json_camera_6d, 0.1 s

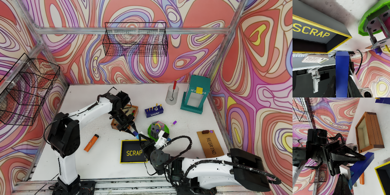R -27 190 721, -51 -56 65, 13 69 71, 1. L -62 190 791, 59 75 29, 71 -65 26, 16. Camera 874, 0 -64 -77
{"right": {"position": [-0.027, 0.190, 0.721], "rotation": [0.847, -0.452, 0.279, 0.134, 0.691, 0.711], "gripper": 0.001}, "left": {"position": [-0.062, 0.190, 0.791], "rotation": [-0.386, -0.057, 0.921, 0.712, -0.653, 0.258], "gripper": 0.016}}

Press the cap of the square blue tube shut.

{"right": {"position": [-0.029, 0.190, 0.729], "rotation": [0.841, -0.459, 0.288, 0.134, 0.691, 0.710], "gripper": 0.001}, "left": {"position": [-0.060, 0.190, 0.788], "rotation": [-0.378, -0.051, 0.924, 0.710, -0.656, 0.255], "gripper": 0.000}}
